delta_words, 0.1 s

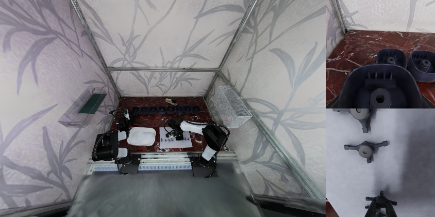R 164 834 325, 14 99 1, -3 -1 100, 10. L -314 744 504, -9 33 94, 99 0 10, 84. Camera 867, 2 78 63, 100 -2 0

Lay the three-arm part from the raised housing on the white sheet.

R right 4 down 6 near 5 ccw 1 close 6 L left 49 up 3 away 46 tipaway 4 ccw 1 tipleft 1 close 7
